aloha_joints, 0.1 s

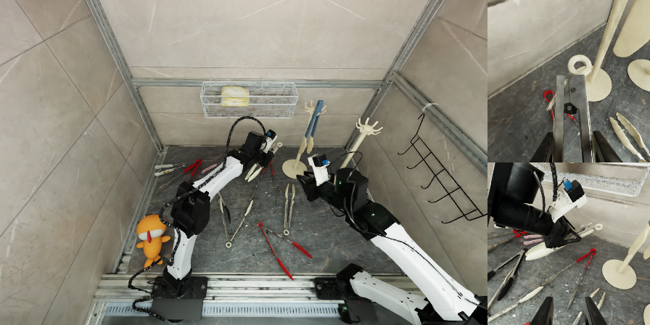R joints 30 56 58 -24 0 0, 293 -137 329, 81 46 -36, 50 -87 0, 29. L joints -33 120 107 -23 7 5, 492 -43 220, 61 -55 -57, -67 -74 1, 35. Camera -114 72 885, 64 0 -77, 1 -100 1
[-0.581, 2.092, 1.871, -0.401, 0.121, 0.083, 0.37, 0.529, 0.969, 1.020, -0.418, 0.002, -0.007, 0.31]

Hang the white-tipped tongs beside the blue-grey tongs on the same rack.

[-0.621, 2.024, 1.893, -0.308, 0.058, 0.041, 0.00, 0.529, 0.969, 1.020, -0.418, 0.002, -0.007, 0.31]
